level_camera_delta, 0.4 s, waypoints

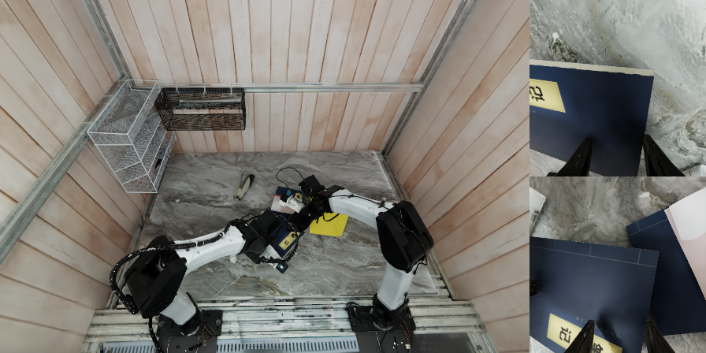R 97 819 437, -52 86 0, 55 33 77, 47. L -8 822 343, 21 95 23, -66 31 -69, 47. Camera 876, -1 77 64, 100 1 0

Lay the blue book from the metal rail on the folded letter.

R495494497499498503499 L512488514505500494501
